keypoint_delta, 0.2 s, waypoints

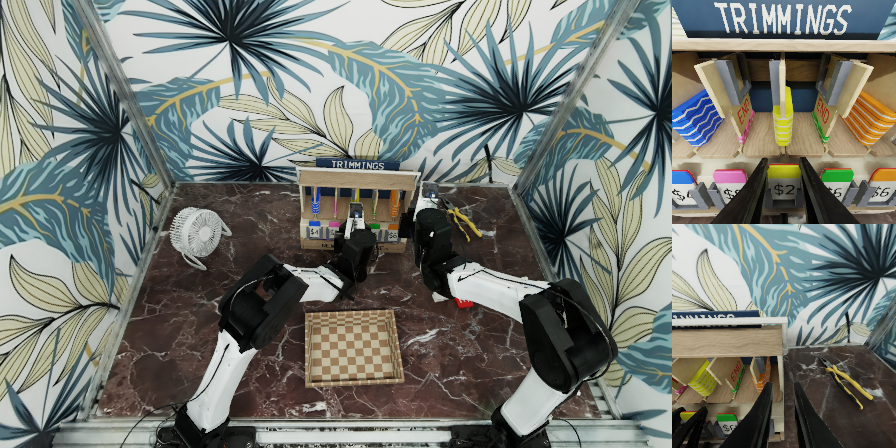R 215 679 600, 5 21 98, 100 2 -5, 19. L 66 770 615, 6 23 97, 100 -2 -6, 31. Camera 879, 2 78 62, 100 -2 0

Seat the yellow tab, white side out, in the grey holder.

R501500500493500500502500500 L501511498494501500503500499
